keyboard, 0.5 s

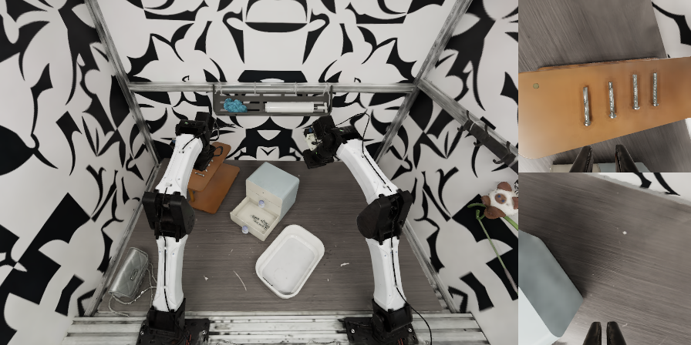R 212 607 638, -15 88 45, 95 0 31, 3. L -207 605 623, -18 91 38, 38 -29 88, 15. Camera 820, 2 72 69, 100 -2 0

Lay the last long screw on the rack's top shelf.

R> x1 L> d116 f28 s68 k8 e7 l3
